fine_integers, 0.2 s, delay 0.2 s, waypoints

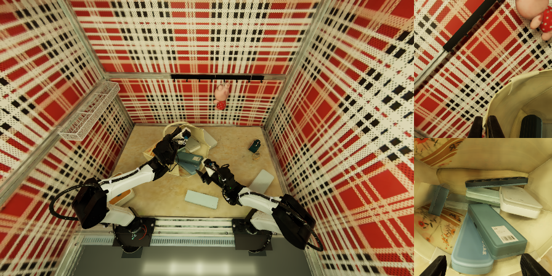R 262 -41 176, 67 71 -24, 73 -68 6, 66. L 397 86 338, 99 -14 7, -5 -71 -71, 5. Camera -121 -65 895, 64 0 -77, 1 -100 1
26218,-4096,17626,-19631,-9140,-15824,6637,39673,8626,33784,-16749,8390,-19084,461

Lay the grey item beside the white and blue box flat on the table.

27124,-3655,17057,-20138,-9501,-15231,7168,39485,8014,33105,-16910,8704,-19067,0
